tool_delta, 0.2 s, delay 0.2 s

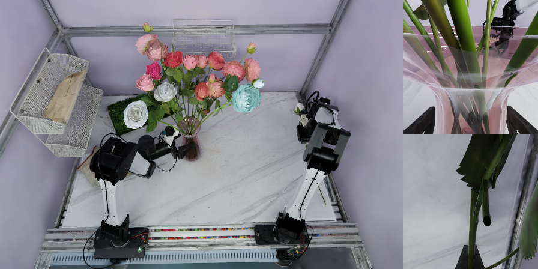R 463 951 603, 1 100 8, 100 -1 0, 1. L -67 861 562, 90 1 44, 44 -1 -90, 77. Camera 994, -1 83 56, 100 1 0

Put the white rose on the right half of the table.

R493507515503495499499 L500500500500500500493
